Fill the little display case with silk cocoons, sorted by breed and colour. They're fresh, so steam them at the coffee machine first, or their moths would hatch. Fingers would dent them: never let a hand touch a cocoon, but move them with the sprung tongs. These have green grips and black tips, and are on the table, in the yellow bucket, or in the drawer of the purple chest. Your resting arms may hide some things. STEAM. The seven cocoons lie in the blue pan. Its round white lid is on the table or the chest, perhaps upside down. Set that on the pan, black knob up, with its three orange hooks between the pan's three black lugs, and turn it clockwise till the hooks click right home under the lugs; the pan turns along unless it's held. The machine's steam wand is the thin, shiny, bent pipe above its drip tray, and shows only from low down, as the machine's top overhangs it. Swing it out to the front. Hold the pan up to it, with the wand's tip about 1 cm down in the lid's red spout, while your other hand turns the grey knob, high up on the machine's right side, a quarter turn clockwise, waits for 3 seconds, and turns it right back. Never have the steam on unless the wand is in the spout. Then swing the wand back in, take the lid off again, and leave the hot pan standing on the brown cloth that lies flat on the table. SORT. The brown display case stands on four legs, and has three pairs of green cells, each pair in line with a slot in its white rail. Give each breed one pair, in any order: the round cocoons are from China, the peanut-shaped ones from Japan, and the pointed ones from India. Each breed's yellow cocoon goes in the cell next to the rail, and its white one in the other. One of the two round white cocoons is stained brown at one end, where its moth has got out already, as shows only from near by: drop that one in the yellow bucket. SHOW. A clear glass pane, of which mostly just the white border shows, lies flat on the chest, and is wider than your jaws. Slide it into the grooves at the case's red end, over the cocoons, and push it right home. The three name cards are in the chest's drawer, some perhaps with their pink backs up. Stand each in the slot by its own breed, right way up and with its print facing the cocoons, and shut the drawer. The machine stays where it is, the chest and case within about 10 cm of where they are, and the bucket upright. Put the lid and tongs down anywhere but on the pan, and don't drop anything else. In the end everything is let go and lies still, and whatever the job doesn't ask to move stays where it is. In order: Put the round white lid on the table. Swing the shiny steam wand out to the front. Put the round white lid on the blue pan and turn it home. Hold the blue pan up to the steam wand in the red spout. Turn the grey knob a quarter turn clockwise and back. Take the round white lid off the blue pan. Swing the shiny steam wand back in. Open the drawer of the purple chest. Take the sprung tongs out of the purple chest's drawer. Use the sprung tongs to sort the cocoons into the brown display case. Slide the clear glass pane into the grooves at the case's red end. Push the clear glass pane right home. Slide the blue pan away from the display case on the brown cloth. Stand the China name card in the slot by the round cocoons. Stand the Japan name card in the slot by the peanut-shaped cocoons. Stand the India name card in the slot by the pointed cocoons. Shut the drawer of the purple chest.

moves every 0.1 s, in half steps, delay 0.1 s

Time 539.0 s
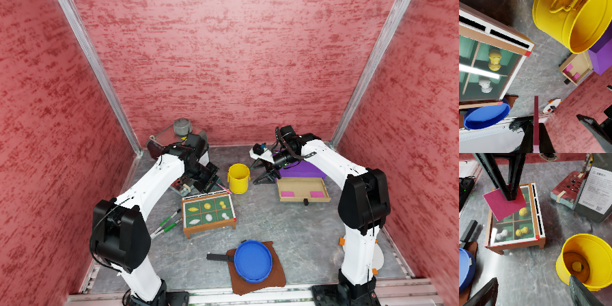C545 R530655372422563498504508600065 L494654358557582507552457574003

R655584564465602444500 L451526498424408509498
R664578555468606447500 L436526516434404513498
R669574548471608451500 L423526532442402519498
R675568538477610453500 L421524536454414517498
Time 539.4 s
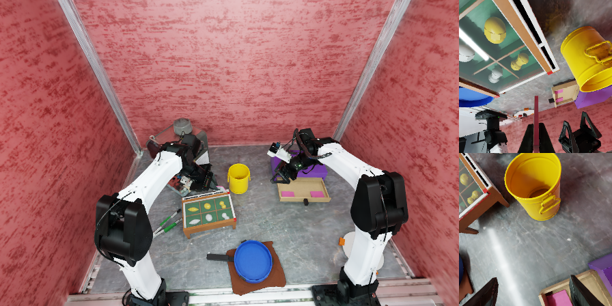C545 R554666379445581518554519582065 L486658361551586506514485598003

R680564532482612455500 L424520535463428515498
R682562522486610457500 L448532525478450510498
R682558517490608458500 L467542521489470506498
R662558502492596462500 L483556504489484504498
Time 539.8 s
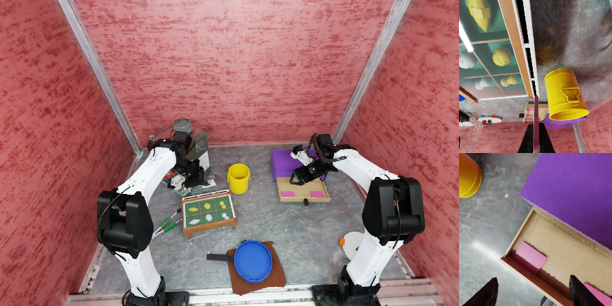C545 R576674380470591528587514547065 L478660367545589511487495599003

R644560490493584466500 L487568490485490504498
R607548485494562473500 L488552488488494503498
R579536488496544479500 L489534491489494504498
R550520500501526483500 L490516493492496503498
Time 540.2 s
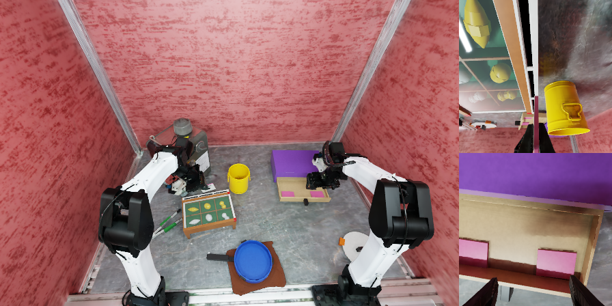C545 R597683376495596527600503508065 L478668367543590509483498599003

R531510504502516486500 L490512493493496501498
R521506507503510488500 L491512492493496501498
R517504507504508491500 L491512492492496503498
R515504506504506491500 L491512490492498503498
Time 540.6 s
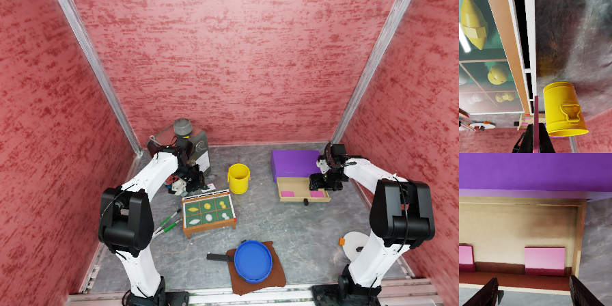C545 R598683376497596527600502503065 L477668367543590510482497598003

R515504506504504491500 L493510491493498501498
R513504506501504492500 L495508491493498501498
R509504504 L497504492
R504502502 L501502494
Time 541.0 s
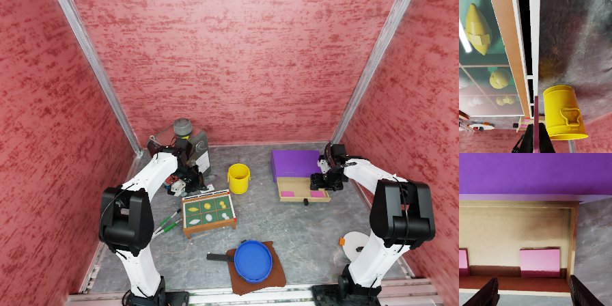C545 R600684377501596528600499501065 L476669367542590508481500598003

R501504503 L500500496
hold
R497504501
R498504499
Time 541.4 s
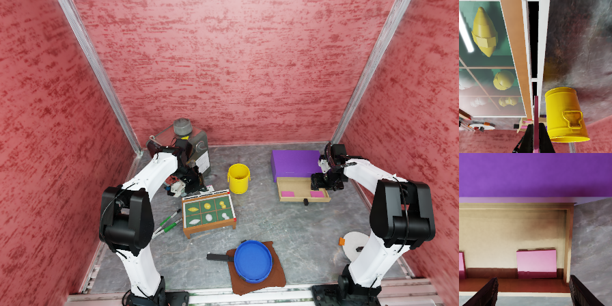C545 R600684377502596529600498501065 L476669366542590507481501598003

R498504499
hold
R498504499
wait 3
R498520506502498501500 L498504499503500497498
R499536513504498500500 L493508495504500495498
R499546508 L495506496504500495498
R499548502500498500500 L497494503509502495498
R504536500 L499498506508502497498
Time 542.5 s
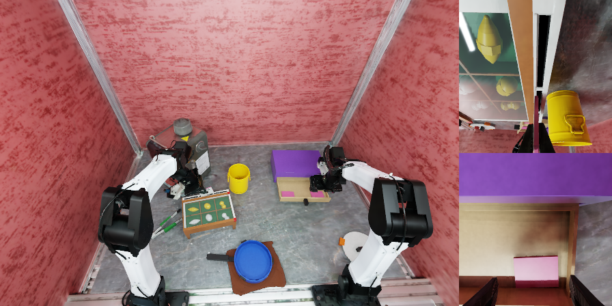C545 R601689377502596529600498501065 L476671365543590506481502598003

R512528498500500500500 L499504508510502498498
R509518499 L499510506507502499498
R506512501 L498516504
R506514502 L498514504
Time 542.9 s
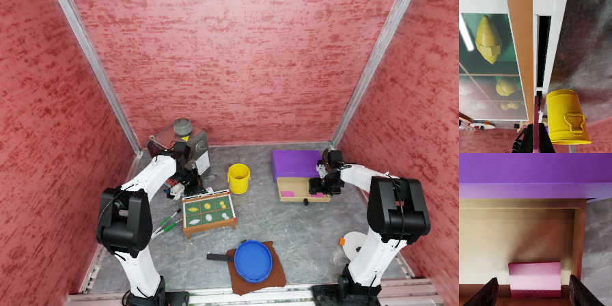C545 R601692377502596529600497500065 L476671365544589508480501598003

R503518503 L498514506
R503524499 L498514506
R502526494 L498514504
R503520493 L492514503
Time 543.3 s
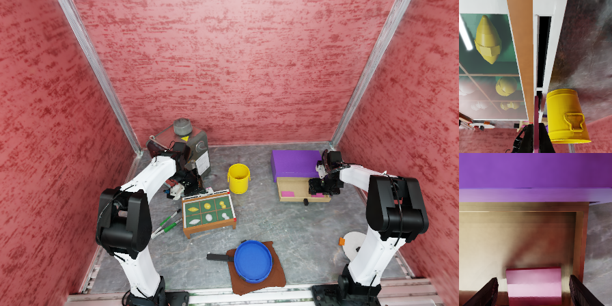C545 R601694377502596529600497500065 L476671365544589508480501598003

R502514496 L487516501
R503508499 L482514501
R503506499 L478514501
R502508496 L478514501
